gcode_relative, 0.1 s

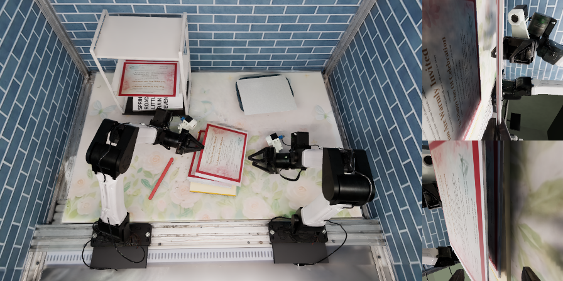R 259 -172 55, 18 89 -43, -10 -42 -90, 50. L 307 32 79, -22 -96 -19, -2 -19 98, 2. Camera -123 17 963, 46 -3 -89, -2 -100 2

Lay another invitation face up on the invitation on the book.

T1 G91 G1 X2.3 Y10.5 Z-1.5 A0.2 B0.0 C-0.1 S51.5
T2 G91 G1 X1.2 Y-0.2 Z-4.9 A1.0 B-0.5 C0.0 S0.0
